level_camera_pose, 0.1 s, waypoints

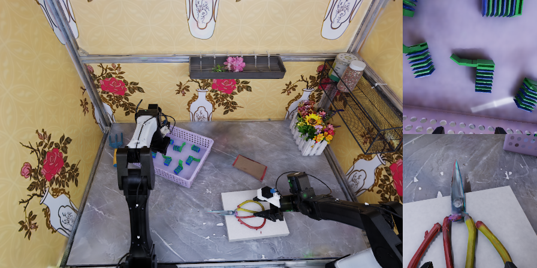R 208 829 373, -85 51 12, 13 -2 99, 57. L -189 804 620, 2 99 12, 95 1 -30, 41. Camera 910, 0 74 67, 100 0 0
R552707343415551512513498599057 L453701405502599512595501470041

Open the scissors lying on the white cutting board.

R550708341414550507509501600057 L449700408502599514596501473041
